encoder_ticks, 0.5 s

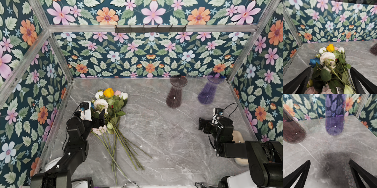R joints -1 85 18 40 -1 6, 362 -316 64, 89 -2 -46, -6 -100 -8, 94. L joints 8 67 19 36 16 1, 359 307 168, 97 -15 -21, -15 -99 3, 94. Camera -119 61 886, 63 0 -77, 0 -100 0
2033,3018,2249,2509,2042,2112,94,2143,2806,2264,2453,2231,2064,94

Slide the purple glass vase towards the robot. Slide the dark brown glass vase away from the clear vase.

2033,3018,2249,2509,2042,2112,94,1953,2893,2317,2521,2132,2045,94
